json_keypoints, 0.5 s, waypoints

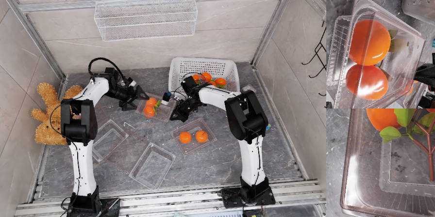R 370 -40 50, -5 63 -78, 88 -34 -33, 0. L 442 107 98, -3 -76 -65, -2 -65 76, 92. Camera -126 24 889, 55 -2 -83, -7 -100 -2
{"right": {"points": [375.7, -115.8, 143.5, 360.8, -37.0, 53.7, 378.3, -43.8, 47.1]}, "left": {"points": [445.9, 197.6, 176.2, 440.8, 70.2, 140.5, 442.9, 143.3, 55.4]}}

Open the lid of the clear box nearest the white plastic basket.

{"right": {"points": [377.5, -114.9, 144.2, 364.0, -35.6, 54.6, 381.7, -42.4, 48.1]}, "left": {"points": [445.2, 196.4, 181.8, 440.1, 68.4, 148.3, 442.2, 139.7, 62.2]}}
